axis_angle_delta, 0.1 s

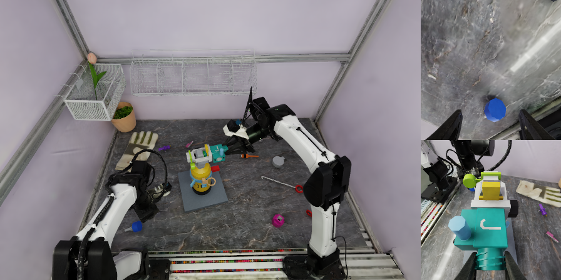R 348 -4 265, -19 84 -51, 97 23 2, 33. L 194 303 91, 7 6 -100, -78 -61 -9, 64. Camera -110 67 878, 63 -2 -77, -2 -100 0

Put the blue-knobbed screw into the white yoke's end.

right position: -0.1 0.4 -0.1; rotation: 0.78 -0.33 0.53 0.7; gripper: 0.0
left position: -3.8 2.6 -0.6; rotation: 0.52 0.47 -0.71 25.1
